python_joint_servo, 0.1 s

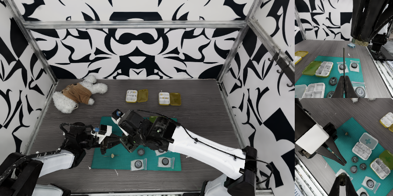R joints 63 87 87 -55 9 12, 201 32 252, 39 43 -81, 74 -68 0, 7. L joints -19 80 20 53 64 7, 222 59 176, 7 -99 -8, -100 -7 1, 1. Camera -109 -33 892, 62 -3 -79, -2 -100 2
right.servo_j([1.108, 1.514, 1.512, -0.955, 0.155, 0.217])
right.gripper.move(0.007)
left.servo_j([-0.328, 1.404, 0.355, 0.925, 1.120, 0.131])
left.gripper.move(0.001)

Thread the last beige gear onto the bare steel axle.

right.servo_j([1.107, 1.516, 1.528, -0.930, 0.182, 0.221])
right.gripper.move(0.000)
left.servo_j([-0.327, 1.402, 0.351, 0.928, 1.121, 0.130])
left.gripper.move(0.000)
